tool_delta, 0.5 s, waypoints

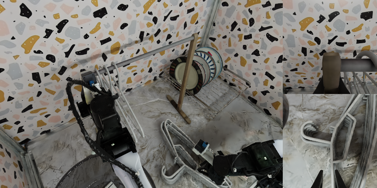R 241 743 248, -49 84 25, 62 13 77, 19. L -171 454 409, -50 1 86, 86 1 50, 17. Camera 870, 1 77 64, 100 -1 0

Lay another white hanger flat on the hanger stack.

R655458476570526538507 L500500500500500500483
